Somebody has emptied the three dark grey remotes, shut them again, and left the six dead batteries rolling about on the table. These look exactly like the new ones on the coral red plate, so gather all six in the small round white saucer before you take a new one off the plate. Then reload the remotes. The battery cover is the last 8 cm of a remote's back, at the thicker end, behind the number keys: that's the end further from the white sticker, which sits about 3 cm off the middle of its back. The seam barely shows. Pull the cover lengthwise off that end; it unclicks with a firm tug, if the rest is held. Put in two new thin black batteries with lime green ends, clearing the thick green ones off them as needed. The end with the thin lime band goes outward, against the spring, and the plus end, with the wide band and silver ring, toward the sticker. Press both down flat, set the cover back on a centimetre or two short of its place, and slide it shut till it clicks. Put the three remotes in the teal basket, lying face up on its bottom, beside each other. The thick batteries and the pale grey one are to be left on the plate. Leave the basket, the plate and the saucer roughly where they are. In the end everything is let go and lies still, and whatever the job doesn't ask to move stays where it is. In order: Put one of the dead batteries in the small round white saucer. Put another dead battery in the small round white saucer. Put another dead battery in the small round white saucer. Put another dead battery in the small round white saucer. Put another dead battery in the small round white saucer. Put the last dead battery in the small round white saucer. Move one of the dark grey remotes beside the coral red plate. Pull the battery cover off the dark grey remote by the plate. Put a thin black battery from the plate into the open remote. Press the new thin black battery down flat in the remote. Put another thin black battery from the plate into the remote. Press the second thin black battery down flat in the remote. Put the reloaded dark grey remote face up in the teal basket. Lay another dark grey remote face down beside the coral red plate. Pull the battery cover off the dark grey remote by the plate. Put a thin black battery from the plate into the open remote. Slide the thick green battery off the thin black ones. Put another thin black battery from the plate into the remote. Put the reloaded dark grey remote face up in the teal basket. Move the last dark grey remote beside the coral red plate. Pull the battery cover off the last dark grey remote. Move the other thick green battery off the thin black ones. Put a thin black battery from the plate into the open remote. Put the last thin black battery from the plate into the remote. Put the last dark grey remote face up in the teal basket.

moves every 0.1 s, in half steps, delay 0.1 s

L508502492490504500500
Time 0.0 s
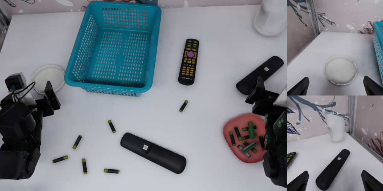C562 R585651338527518594595509471088 L413655344477524594597500524087

L517504481478508501500
L531504467458516504500
L544510456442524505500
L554526448422530507500
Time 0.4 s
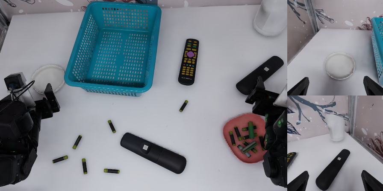C562 R585651338527518594595509471088 L415653341480531593598502520087

L555550433406534510500
L556568417394536513460
L554572404392538513460
L561562389394538513465
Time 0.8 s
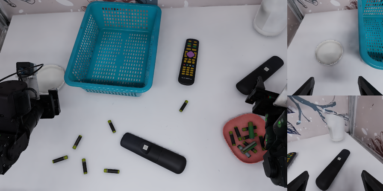C562 R585651338527518594595509471088 L424652337493561579600509502058

L565556381396538513486
L563548379396536513493
L553538382398534513500
L539534394404532510500
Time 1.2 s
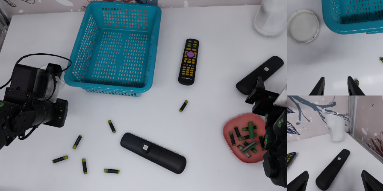C562 R585651338527518594595509471088 L436659325501590543597509478035

L532530403410532510500
L522542415434524507500
L521550427454516504500
L512546443474510501500
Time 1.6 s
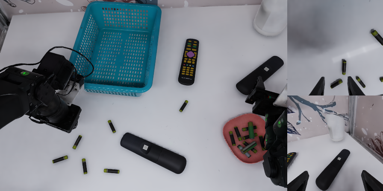C562 R585651338527518594595509471088 L442665316501600507593502463035

L502544460482504503500
L499528476490502502500
L499514488494502500500
L502504490
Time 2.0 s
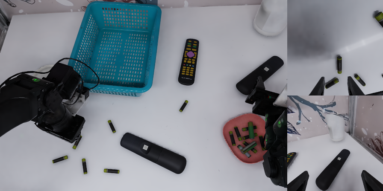C562 R585651338527518594595509471088 L442671311500600500592500461035

L499504488
L497504486494502502500
L497504486494502502500
L497504486494500502500
L497502486494500502500
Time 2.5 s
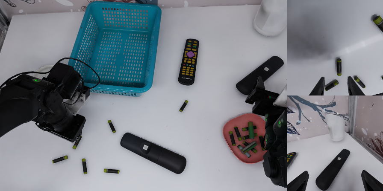C562 R585651338527518594595509471088 L443671311501600500592500461035

L497502488
L498500492
L500500496
hold
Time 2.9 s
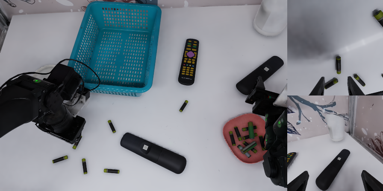C562 R585651338527518594595509471088 L443671310500600498592500460035

hold
hold
hold
hold
L504516500500496500488
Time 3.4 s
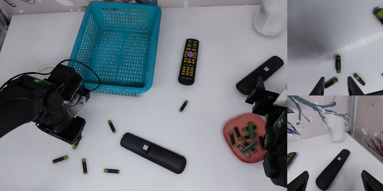C562 R585651338527518594595509471088 L443671310499600498592500460035

L506530496500494500488
L506538494500492498493
L506536498502492498500
L508522508506492498500
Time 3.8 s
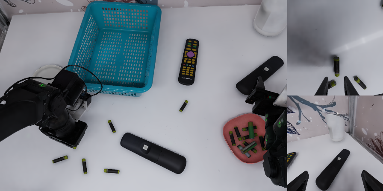C562 R585651338527518594595509471088 L443675307499600495592499461023

L509518512508494498500
L507516512506496498500
L502518510
L502520510
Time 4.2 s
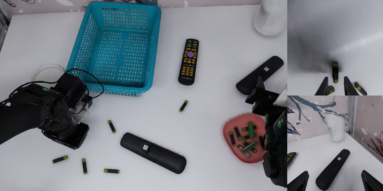C562 R585651338527518594595509471088 L443678307499600496593499463023

L502520508
L502518508
L502512508
L502506508
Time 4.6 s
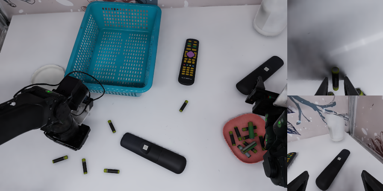C562 R585651338527518594595509471088 L443681307499600496593499463023

L502502508
L500502506
L500502504
L500502504
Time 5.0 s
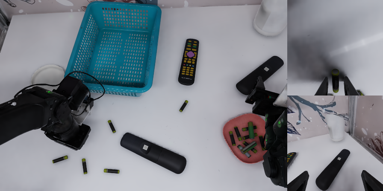C562 R585651338527518594595509471088 L444681308499600496593499463023

L500502504
hold
hold
hold
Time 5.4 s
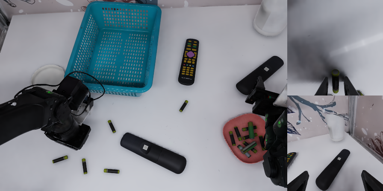C562 R585651338527518594595509471088 L444682308499600497593499464023

L500500500502500500477
L500502500500500500477
L500502498500500500491
L498502498500500500492
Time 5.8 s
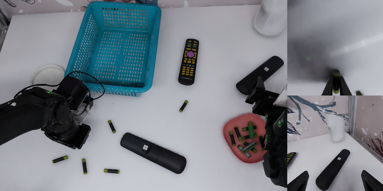C562 R585651338527518594595509471088 L444682308499600497593500464009

L500502498500500500492
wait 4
L498476494
L495452488500500498492
L491402486504498496492
L489358484506496496492
L478328507506494498492
L463322520502490502492
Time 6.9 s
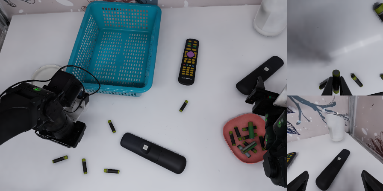C562 R585651338527518594595509471088 L443669308502600501594499465009

L438370553489486513492
L423418577479486521492
L412470602473486527492
L407494614473488529492
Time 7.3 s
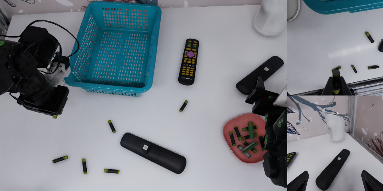C562 R585651338527518594595509471088 L436649322500600501597500476009

L405490620493480516492
L403480626510468506492
L399480625526456497492
L402484628534448493492
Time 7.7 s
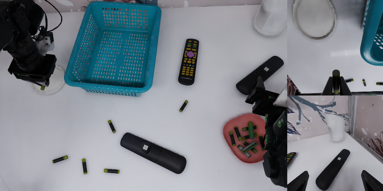C562 R585651338527518594595509471088 L422651344495600498600505492009

L417534612522460491492
L432578601508476490492
L457612568494494490492
L474620543488506493492
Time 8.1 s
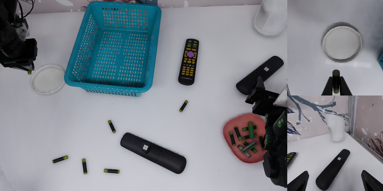C562 R585651338527518594595509471088 L407659360498600505599501513009

L485592525490510496492
L489566521494514498492
L491544516500510498492
L491530514502508500492
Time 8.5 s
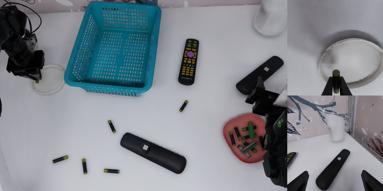C562 R585651338527518594595509471088 L405676363501600496599500511009

L492520510504506500492
L494522506
L494518504
L494510504
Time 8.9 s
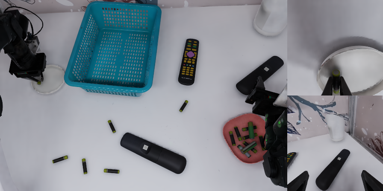C562 R585651338527518594595509471088 L405680364501600498599499510009

L494504504
L494504502
L496504500
L494504500
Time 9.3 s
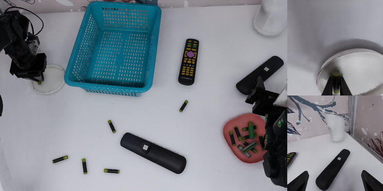C562 R585651338527518594595509471088 L405681364501600499600499510009

L496502500
L496502500
hold
hold
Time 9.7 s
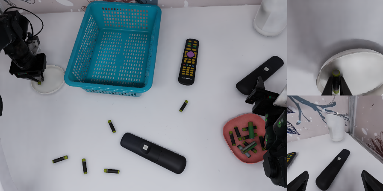C562 R585651338527518594595509471088 L404681364501600498600499508009

hold
hold
hold
L498500500498500500514
L500500500500500500507
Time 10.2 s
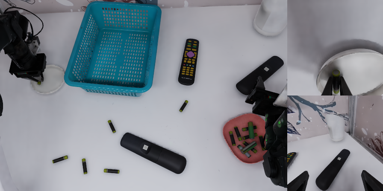C562 R585651338527518594595509471088 L404681365502600498600499508010

L500474498500500500505
L502450494
L516418461500518500500
L531392431502538500500
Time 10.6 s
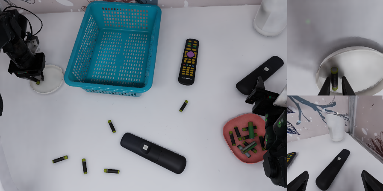C562 R585651338527518594595509471088 L404679364502600497600498508017

L551380386502560500517
L562368367506576500517
L572382359510588500510
L572404357510594500500
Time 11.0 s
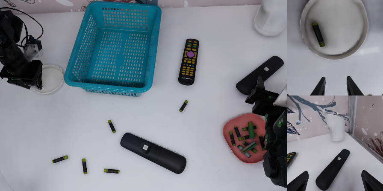C562 R585651338527518594595509471088 L410666347502600494598497482032

L569430349506596500500
L567446347506598500500
L567462345506600500500
L567476341506600500500
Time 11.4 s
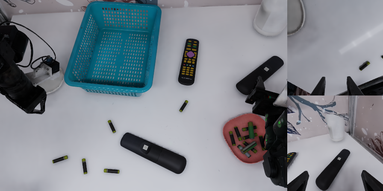C562 R585651338527518594595509471088 L422656322501600495579496439032

L558518359504590500500
L549556378504578500500
L529584427504550500500
L517592471508528498500
